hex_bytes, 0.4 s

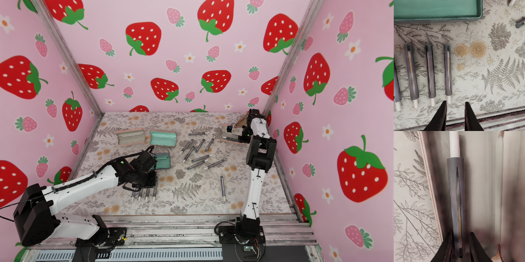R 299 872 670, -15 96 22, 30 -17 94, 23. L -189 791 345, 21 95 23, 98 -21 -1, 23. Camera 893, 2 76 65, 100 -3 0

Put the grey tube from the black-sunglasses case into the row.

806806800807802800CB6800800800800800800C38
